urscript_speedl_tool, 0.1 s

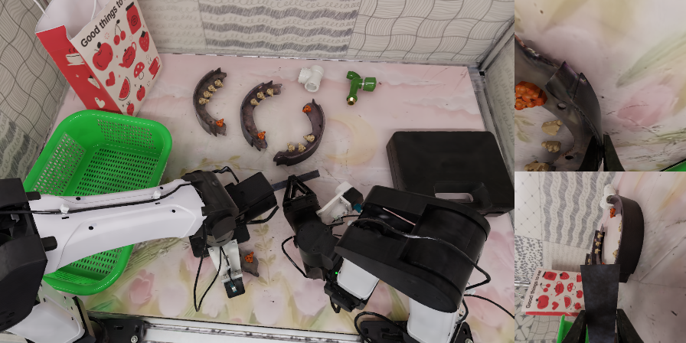R 70 640 293, -18 19 97, 31 94 -13, 26. L -88 674 186, -8 99 9, -94 -5 -33, 5. Camera 711, -1 89 45, 100 2 0

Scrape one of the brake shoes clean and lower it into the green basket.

speedl(in_tool([0.048, 0.006, -0.048, -0.15, 0.04, -0.12]), a=5) # right
rq_move(255) # right
speedl(in_tool([0.000, 0.000, 0.000, 0.00, 0.00, 0.00]), a=5) # left
rq_move(255) # left
